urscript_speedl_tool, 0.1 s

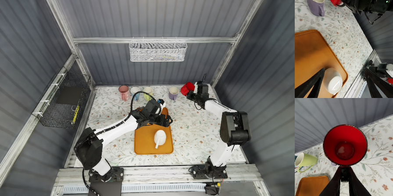R 319 748 640, -15 60 79, 92 38 -11, 14. L 104 706 396, 67 67 30, 71 -49 -51, 90. Camera 901, -1 78 63, 100 1 0

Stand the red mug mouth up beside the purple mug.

speedl(in_tool([-0.050, 0.057, 0.093, -0.27, -0.29, -0.47]), a=5) # right
rq_move(255) # right
speedl(in_tool([-0.107, 0.020, -0.021, 0.27, -0.09, 0.58]), a=5) # left
rq_move(0) # left
